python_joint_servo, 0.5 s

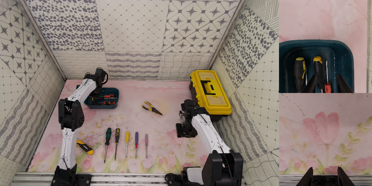R joints 3 77 59 -73 0 2, 210 -294 114, -1 0 -100, 0 -100 0, 45. L joints -12 137 126 -63 -28 -101, 529 275 88, 32 39 -86, 94 -2 34, 36. Camera -119 -42 902, 63 -1 -78, 0 -100 1
right.servo_j([0.046, 1.336, 1.038, -1.269, 0.007, 0.033])
right.gripper.move(0.045)
left.servo_j([-0.202, 2.385, 2.196, -1.105, -0.486, -1.755])
left.gripper.move(0.036)

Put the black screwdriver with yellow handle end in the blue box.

left.servo_j([-0.128, 1.819, 1.642, -1.118, -0.193, -1.275])
left.gripper.move(0.044)
